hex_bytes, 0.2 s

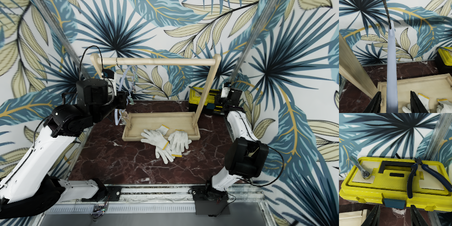R 348 531 561, 6 45 89, 100 1 -7, 41. L -212 349 386, 9 38 92, 100 1 -10, 39. Camera 796, 1 78 62, 100 -2 0

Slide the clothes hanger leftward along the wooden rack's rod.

80080080080080080089D7FA8058098008008008DB
